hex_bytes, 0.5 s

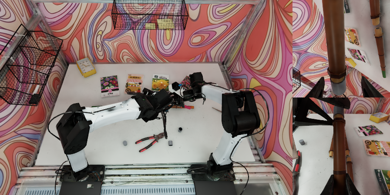R 109 721 481, -93 36 0, 0 -2 100, 19. L -7 668 471, -17 54 82, -41 72 -56, 55. Camera 854, 1 82 57, 100 -1 0

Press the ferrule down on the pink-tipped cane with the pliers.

800800800800800800FFF7B08BA6926578346D54BA
